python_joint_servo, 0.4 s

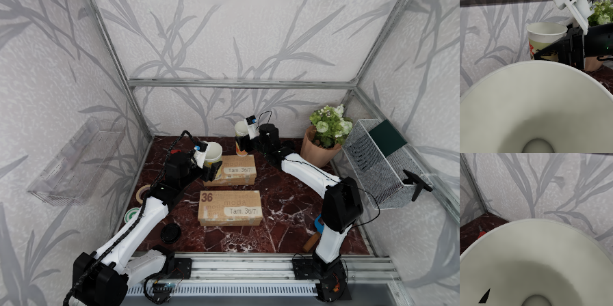R joints 30 105 87 -1 -2 0, 488 -11 277, 80 51 -33, 54 -84 0, 77. L joints -23 61 50 -5 12 3, 330 127 295, 79 -55 -28, -58 -82 0, 78. Camera -139 61 879, 65 -1 -76, 0 -100 1
right.servo_j([0.523, 1.840, 1.524, -0.021, -0.035, -0.009])
right.gripper.move(0.077)
left.servo_j([-0.405, 1.068, 0.878, -0.095, 0.204, 0.056])
left.gripper.move(0.078)

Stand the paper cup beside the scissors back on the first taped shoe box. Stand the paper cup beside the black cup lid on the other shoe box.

right.servo_j([0.599, 1.810, 1.471, -0.001, -0.015, -0.004])
right.gripper.move(0.075)
left.servo_j([-0.584, 0.954, 0.795, -0.178, 0.112, 0.034])
left.gripper.move(0.077)
